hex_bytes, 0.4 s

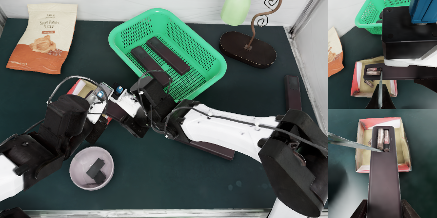R -74 650 316, -59 73 34, 50 -1 87, 47. L -149 578 303, 18 59 79, 81 37 -46, 4. Camera 728, 4 88 47, 100 -5 0

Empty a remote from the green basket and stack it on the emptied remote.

7EC80F8037FB7D980DFFA8018067FF80280D826FFF
